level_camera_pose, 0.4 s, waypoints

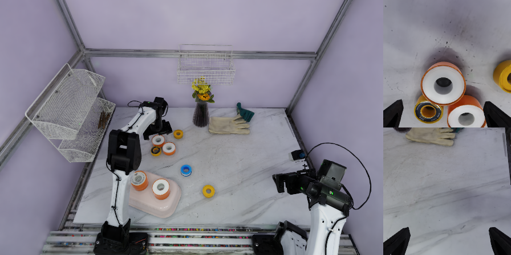R 373 690 342, -11 71 69, 99 0 16, 95. L -176 808 630, -7 98 18, 94 1 34, 95. Camera 880, 0 76 65, 100 0 0
R593672336489571569599500516095 L456702408493598518594501534095

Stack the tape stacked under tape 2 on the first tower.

R593672336489571569599500516096 L455715409493598519594500534095
